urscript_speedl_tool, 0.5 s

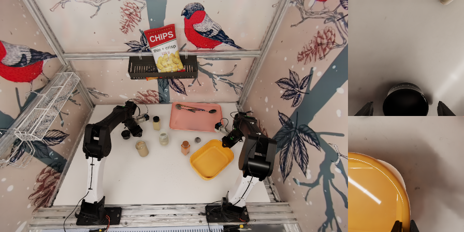R 292 818 467, -23 97 6, 76 14 63, 6. L -249 862 593, 16 98 11, 58 -1 -81, 65. Camera 883, -1 76 65, 100 1 0

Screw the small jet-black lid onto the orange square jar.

speedl(in_tool([0.001, 0.081, -0.008, 0.04, -0.04, -0.20]), a=5) # right
rq_move(250) # right
speedl(in_tool([0.008, 0.002, -0.028, -0.01, 0.06, -0.03]), a=5) # left
rq_move(172) # left
